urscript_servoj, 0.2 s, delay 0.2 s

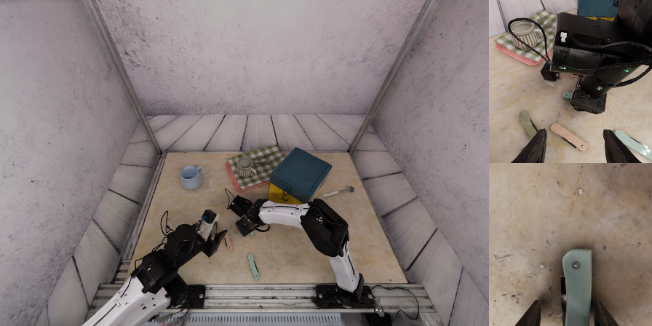R joints 56 121 82 -37 4 19, 268 52 14, 20 16 -97, 58 -81 -1, 47. L joints -41 24 26 -30 -1 -4, 181 152 197, 68 -57 -46, -62 -78 4, 48. Camera -129 57 903, 66 0 -75, 0 -100 0
servoj([0.9716, 2.1139, 1.4356, -0.6375, 0.0748, 0.3282]) # right
rq_move(128) # right
servoj([-0.7196, 0.4119, 0.4557, -0.5258, -0.0107, -0.0630]) # left
rq_move(127) # left

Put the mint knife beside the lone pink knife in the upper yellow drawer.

servoj([0.9640, 2.1168, 1.3693, -0.5802, 0.0808, 0.3146]) # right
rq_move(255) # right
rq_move(124) # left
